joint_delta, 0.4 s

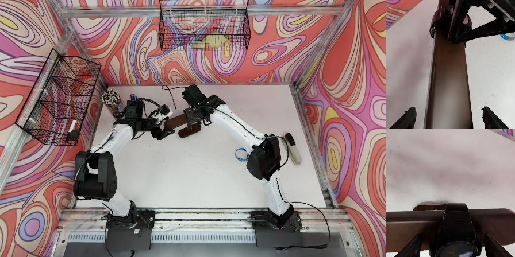R joints 41 127 123 -57 12 13, 434 27 167, 50 15 -86, 40 -91 7, 68. L joints -6 97 64 -23 45 45, 388 150 143, 34 -74 -58, -91 -42 1, 74. Camera -83 19 938, 49 2 -87, 0 -100 -2

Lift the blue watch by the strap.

R506467502458504505501 L526473500452523534499
